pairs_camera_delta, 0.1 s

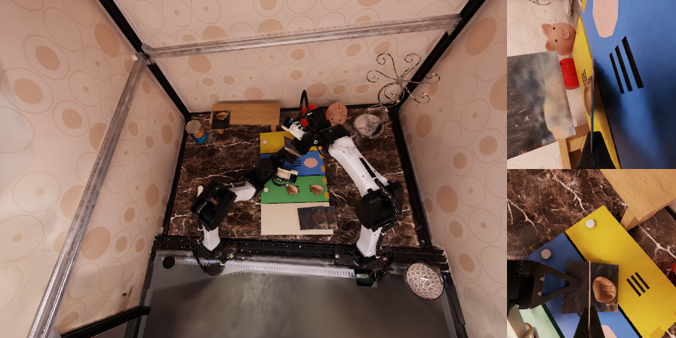R 173 -110 865, -38 1 92, 60 -76 26, 2. L 143 -53 960, 63 -56 54, -11 62 77, 2. Camera 962, -14 -38 -92

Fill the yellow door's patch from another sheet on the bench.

R: position x=-13 y=-6 z=-2 rotation rx=+3.0 ry=-0.5 rz=+2.3 grip=-2 | L: position x=+1 y=-10 z=+1 rotation rx=+0.8 ry=+0.8 rz=-1.0 grip=-2
